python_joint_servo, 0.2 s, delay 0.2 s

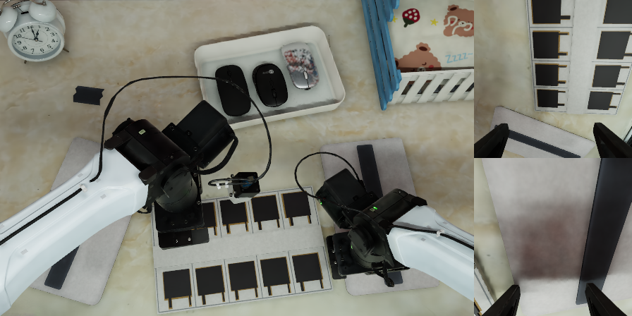R joints 34 85 41 -49 8 27, 181 -209 20, 2 -15 -99, 10 -98 15, 64. L joints -42 96 76 -64 0 40, 243 85 122, 8 -7 -99, -99 -13 -7, 86. Camera 10 13 868, 39 -1 -92, 0 -100 1
right.servo_j([0.598, 1.492, 0.711, -0.858, 0.143, 0.480])
right.gripper.move(0.064)
left.servo_j([-0.731, 1.677, 1.331, -1.116, -0.004, 0.706])
left.gripper.move(0.086)

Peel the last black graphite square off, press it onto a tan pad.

right.servo_j([0.619, 1.453, 0.725, -0.863, 0.097, 0.514])
right.gripper.move(0.065)
